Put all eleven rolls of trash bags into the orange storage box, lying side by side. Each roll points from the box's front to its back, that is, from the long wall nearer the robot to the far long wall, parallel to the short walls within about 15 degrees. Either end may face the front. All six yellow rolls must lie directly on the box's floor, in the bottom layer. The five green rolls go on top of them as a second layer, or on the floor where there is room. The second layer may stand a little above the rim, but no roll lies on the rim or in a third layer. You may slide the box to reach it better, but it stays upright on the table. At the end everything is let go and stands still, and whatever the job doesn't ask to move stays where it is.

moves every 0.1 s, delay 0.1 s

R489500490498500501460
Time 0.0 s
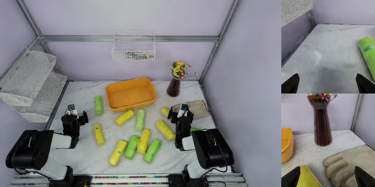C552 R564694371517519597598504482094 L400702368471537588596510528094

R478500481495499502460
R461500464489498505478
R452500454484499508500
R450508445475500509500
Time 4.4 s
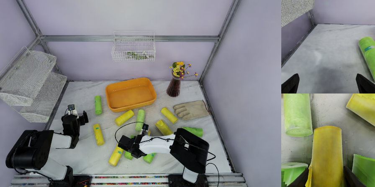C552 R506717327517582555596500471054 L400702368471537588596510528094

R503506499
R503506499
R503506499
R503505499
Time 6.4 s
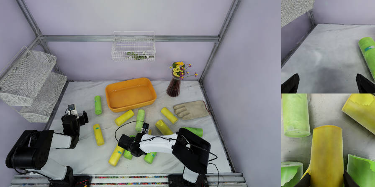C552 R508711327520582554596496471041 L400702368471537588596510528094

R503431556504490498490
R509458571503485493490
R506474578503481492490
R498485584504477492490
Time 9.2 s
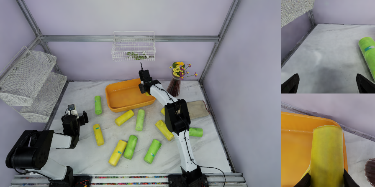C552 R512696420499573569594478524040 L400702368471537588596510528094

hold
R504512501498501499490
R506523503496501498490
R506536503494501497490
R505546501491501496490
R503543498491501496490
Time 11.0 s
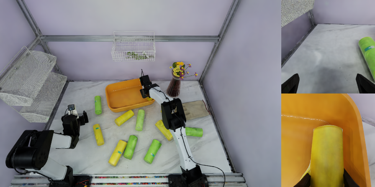C552 R516715422504579561594476524040 L400702368471537588596510528094

R501509495497500499490
R501508496
R500506497
R500504497
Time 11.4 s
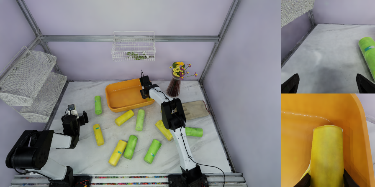C552 R516716421504580560594476525040 L400702368471537588596510528094

R500502497
R500501497
R501501498
R501501498
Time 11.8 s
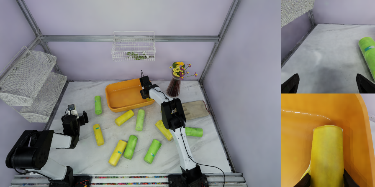C552 R516717421504580559594476525040 L400702368471537588596510528094

hold
hold
hold
hold
R499500499500500499517
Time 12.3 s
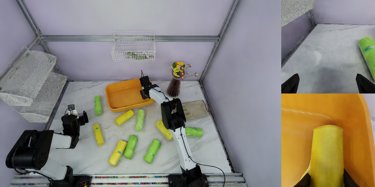C552 R516717421504581559594476525040 L400702368471537588596510528094

R496500498500500499517
R497498499500500499513
R499497500
R496484499
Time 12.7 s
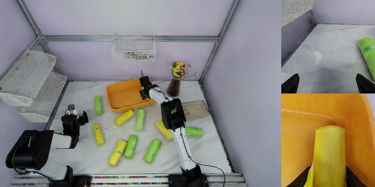C552 R516717420504581559594476525055 L400702368471537588596510528094

R492471498
R488446494502500500500
R484425490504499502500
R491419471505497503500
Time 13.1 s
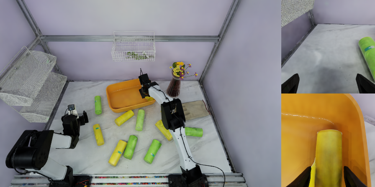C552 R515711420505582558593475526055 L400702368471537588596510528094

R500411455508496505500
R515420440511495507522
R522435437514494510522
R524457438516492511512
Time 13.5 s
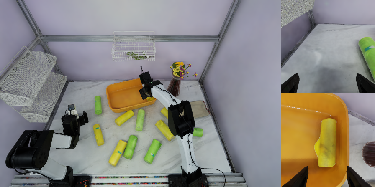C552 R518694402503582558592476529071 L400702368471537588596510528094

R524471442517490512500
R525474445518489512500
R525471447519489513500
R523467447520488513500
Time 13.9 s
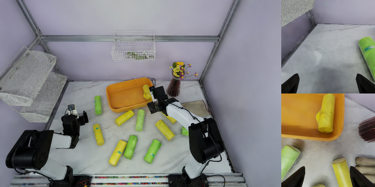C552 R530693376494578562592480534077 L400702368471537588596510528094

R522469446520487513500
R522477443518487511500
R521485440516487510500
R515497444514488508500
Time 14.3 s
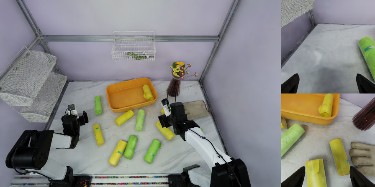C552 R543690352481566572591484538077 L400702368471537588596510528094

R511507447511488507500
R503520459501488505500
R498527469493489504500
R491524486489489503500
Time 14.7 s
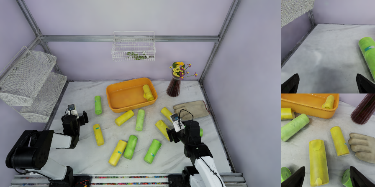C552 R549693338475560576590486541077 L400702368471537588596510528094

R488523494489491502500
R489512499494493502500
R492500501500495502500
R493490503504496502500
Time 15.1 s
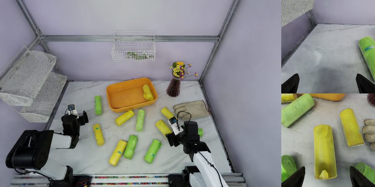C552 R548704335471572563588494547077 L400702368471537588596510528094

R494488503505496502500
R494488503505497502500
R494488503505497503500
R495489504505497502500
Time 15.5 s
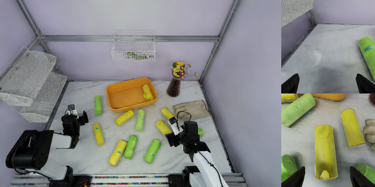C552 R547702335470570564587494548077 L400702368471537588596510528094

R496492503503498502500
R498494503
R499495503
R500496503
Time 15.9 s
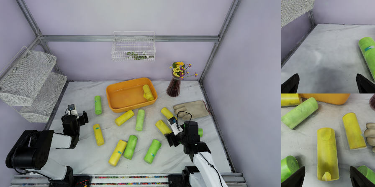C552 R546702335467569564586494550077 L400702368471537588596510528094

R501496503
R501497503
R500498502
hold
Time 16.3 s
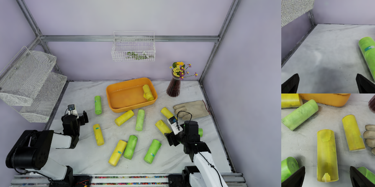C552 R546701336467568565586494550077 L400702368471537588596510528094

hold
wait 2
R499515504496499499500
R496530508492497498500
R493541511489496498500
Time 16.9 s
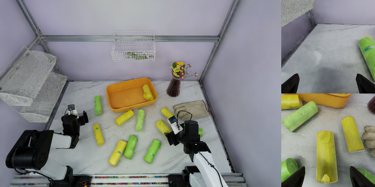C552 R546703337467570564586495551077 L400702368471537588596510528094

R491543511488495498500
R491531511495496498500
R493519513500497499500
R495508511503498499500
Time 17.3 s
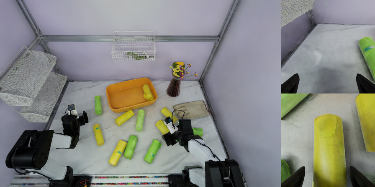C552 R544716339465579551584502554077 L400702368471537588596510528094

R498504506503499499500
R499501502
hold
R500503497
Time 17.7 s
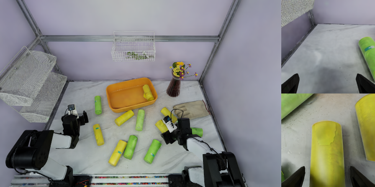C552 R543717342465577553584500555077 L400702368471537588596510528094

R500504495
R501505495
R501505495
R502505495
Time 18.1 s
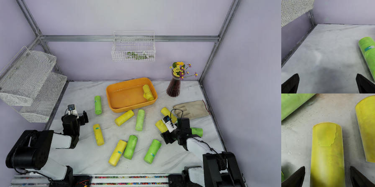C552 R543716342465577554583500555077 L400702368471537588596510528094

R501504496
R501502498
hold
hold
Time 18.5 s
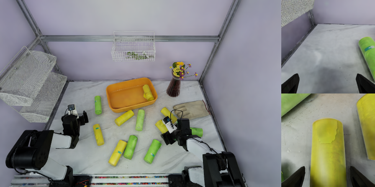C552 R543717341465577553583499555077 L400702368471537588596510528094

R500500499500500500460
R500501499499500500460
R500500500500500500476
R500500500499500500490
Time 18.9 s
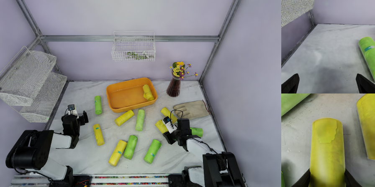C552 R543717341466577553583499555045 L400702368471537588596510528094

R500484500499500500471
R500468500499500500471
R496443508501501501471
R492425517502502501490
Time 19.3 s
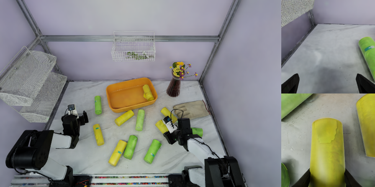C552 R543711341466578553583499555045 L400702368471537588596510528094

R481431534502505501490
R474445545499508501490
R467472557498511501490
R467487567499515502490
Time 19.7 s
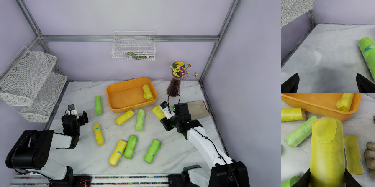C552 R535691353466575557583496555045 L400702368471537588596510528094

R466492575503517502490
R464488584507518503490
R462483590511517504490
R461482592513517505490
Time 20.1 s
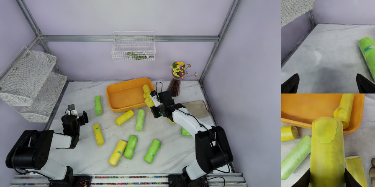C552 R522694376474578558589496545045 L400702368471537588596510528094

R464485585512515505490
R466489579510514504490
R471493568509512504490
R475497559507510503490
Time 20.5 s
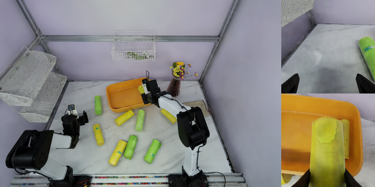C552 R511693398478573565593495537045 L400702368471537588596510528094

R481509546503508502490
R484519539500507500490
R491531526497506499490
R495540515495505498490
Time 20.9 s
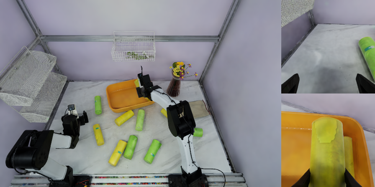C552 R504697412482571568595494531045 L400702368471537588596510528094

R499539507494504498490
R499532506496504498490
R500522508498504499490
R501515510499504500490
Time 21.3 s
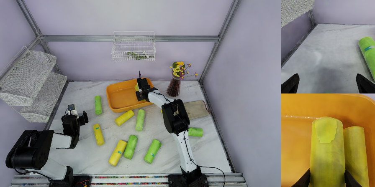C552 R504711412486578561595493531045 L400702368471537588596510528094

R503512512501503500490
R506512512501503501490
R506509511502503501490
R503506511502503501490
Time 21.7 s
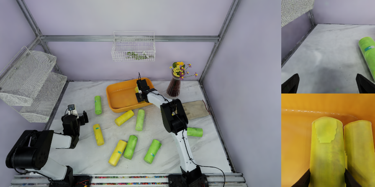C552 R504715412487579560595493530045 L400702368471537588596510528094

R502505510502503501490
R503505510502502501490
R503504510502503501490
R502503510502503501490
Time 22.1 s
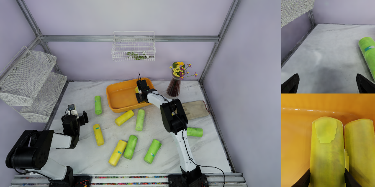C552 R504716412487579560595493530045 L400702368471537588596510528094

R503502510502502501490
R503501507
R503500504
R503500502
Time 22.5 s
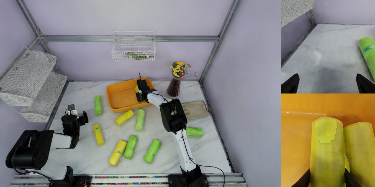C552 R505716415487578561595493529045 L400702368471537588596510528094

hold
hold
hold
R501499500500501500517
R500499500500501500517
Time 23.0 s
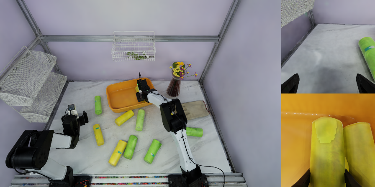C552 R505716415487578561596493529046 L400702368471537588596510528094

R500498500500501500514
R501498499
R500485497
R498471497
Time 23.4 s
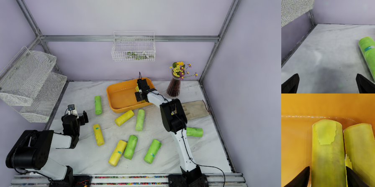C552 R505715415488577562596493528060 L400702368471537588596510528094

R501446491500498499500
R504425485502497500500
R521421466504494500500
R535417454508491501500
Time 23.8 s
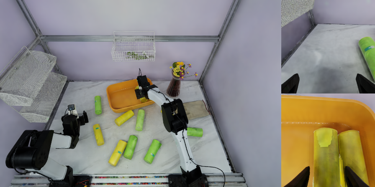C552 R506705415488577562596493527060 L400702368471537588596510528094

R551439441510488501511
R555461441512486502511
R553482441512484502506
R548490443513482502500
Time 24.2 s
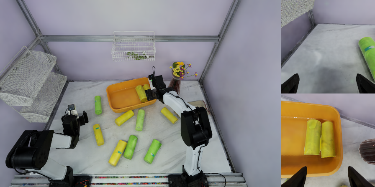C552 R526689397487573567595490530071 L400702368471537588596510528094

R544491444515480503500
R543489444517480503500
R536495448517480503500
R529504452516480503500
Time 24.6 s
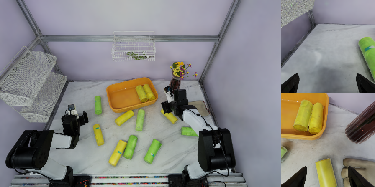C552 R551691375480566572592488536071 L400702368471537588596510528094

R514516464510481503500
R504524473504481503500
R490521487501483503500
R482520494499485503500
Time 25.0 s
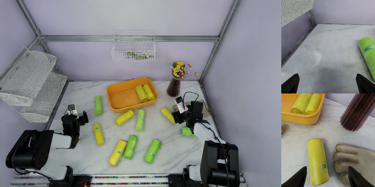C552 R560697367474563573590488542071 L400702368471537588596510528094

R480515495499488503500
R483507494500490503500
R486500493501492502500
R487499493501493502500
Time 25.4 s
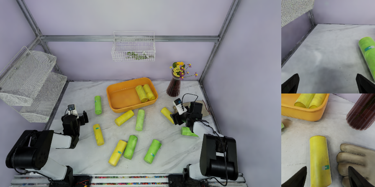C552 R558702368469564570587490547071 L400702368471537588596510528094

R487500493501493502500
R488500493501493502500
R489500493501494502500
R491500494500496502500
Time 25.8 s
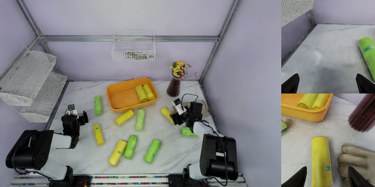C552 R557702367466564569586491551071 L400702368471537588596510528094

R494500496
R497498498
R499498499
hold
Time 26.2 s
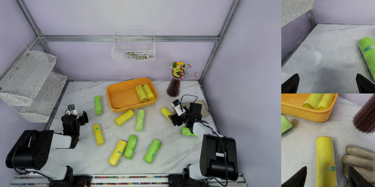C552 R555702366463563568584492553071 L400702368471537588596510528094

hold
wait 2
R497515505496499500500
R493529510492496500500
R490541514488495500500
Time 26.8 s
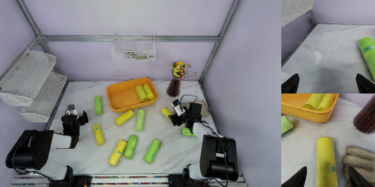C552 R554705366462565566584494554071 L400702368471537588596510528094

R490542518488494499500
R492529518493495499500
R494522516497497499500
R497512510
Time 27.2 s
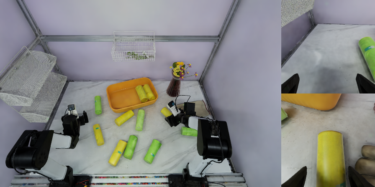C552 R551716369459572556581501559071 L400702368471537588596510528094

R499506508
R501501508
R502501507
R502502506
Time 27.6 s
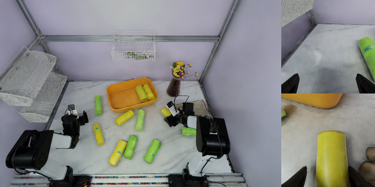C552 R550718370458572555580501560071 L400702368471537588596510528094

R502502506
R502502505
R502502503
R502502502
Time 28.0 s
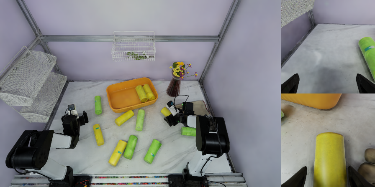C552 R550718371458572556580501560071 L400702368471537588596510528094

R502501501
hold
hold
R501501500500500500460
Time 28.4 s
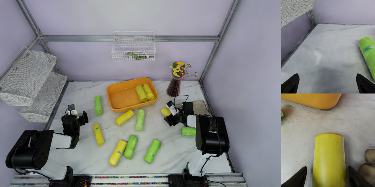C552 R550718372458572556580500560071 L400702368471537588596510528094

R501501500499500500460
R501501500499500500478
R501500499499500500489
R500485498499500500474
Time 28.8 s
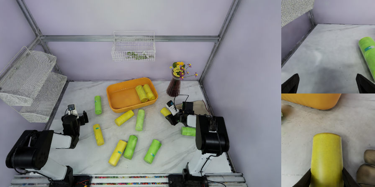C552 R550718372458572556580500560043 L400702368471537588596510528094

R500470498499500500474
R494445502500501500474
R489423507503503500490
R471423518504506501490
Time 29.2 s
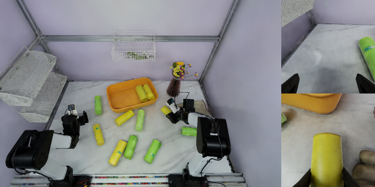C552 R550706374460572556580499560043 L400702368471537588596510528094

R455436524502509502490
R442465530499512504490
R440484536499516504490
R441500543499520504490
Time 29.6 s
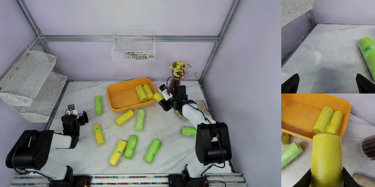C552 R534689383460568562581495558043 L400702368471537588596510528094

R442502549502522503490
R443495554506522504490
R444488556510521504490
R451488552510519505490
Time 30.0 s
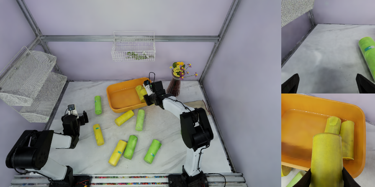C552 R511694396468570564588496547043 L400702368471537588596510528094

R456491547509517505490
R465498539507515504490
R470504533505512503490
R479517523501510501490
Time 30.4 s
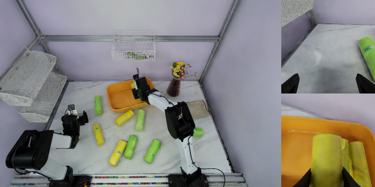C552 R494695411475564573593495536043 L400702368471537588596510528094

R485527516498508499490
R493535508495507497490
R498537504494506497490
R501530501496505498490
